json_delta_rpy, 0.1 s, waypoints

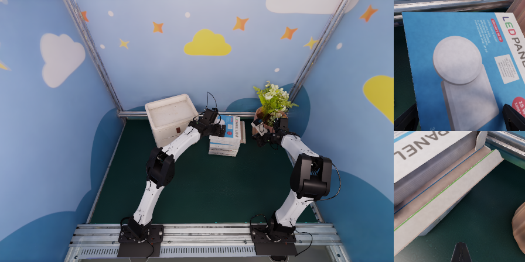R 469 -286 148, 57 46 -68, 62 -78 -1, 0. L 497 -69 184, 56 -48 -68, -42 -87 27, 93. Camera -127 59 897, 65 -1 -76, 0 -100 1

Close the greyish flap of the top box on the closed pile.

{"right": {"position": {"x": 12.0, "y": 9.9, "z": -20.0}, "rotation": {"roll": -0.2, "pitch": 0.5, "yaw": 0.2}}, "left": {"position": {"x": 2.3, "y": -3.9, "z": 1.8}, "rotation": {"roll": -0.8, "pitch": -0.8, "yaw": -0.5}}}
